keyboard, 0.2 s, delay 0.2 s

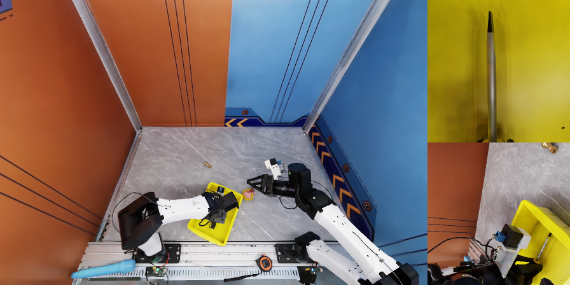R 162 665 337, -85 39 35, 47 87 18, 62. L 10 852 275, 6 97 24, 96 1 -28, 17. Camera 882, 0 76 64, 100 0 0

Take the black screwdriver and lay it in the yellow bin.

L> d1 r1 z29
